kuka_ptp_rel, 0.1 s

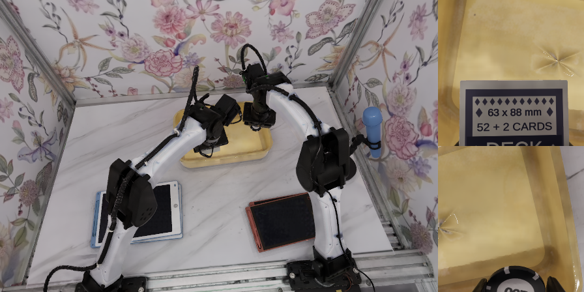R joints 18 127 120 -70 4 29, 464 -173 131, 24 -1 -97, -22 -97 -4, 39. L joints -43 133 127 -69 -20 -54, 411 -2 128, 43 9 -90, 22 -98 1, 61. Camera -84 -14 847, 55 -3 -84, -8 -100 -2

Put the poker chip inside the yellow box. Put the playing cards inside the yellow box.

R: PTP_REL {A1 0.15, A2 2.30, A3 2.23, A4 0.96, A5 -0.28, A6 -1.19}
R: GRIP(28.7)
L: PTP_REL {A1 1.29, A2 0.68, A3 0.63, A4 0.78, A5 0.90, A6 2.44}
L: GRIP(51.0)
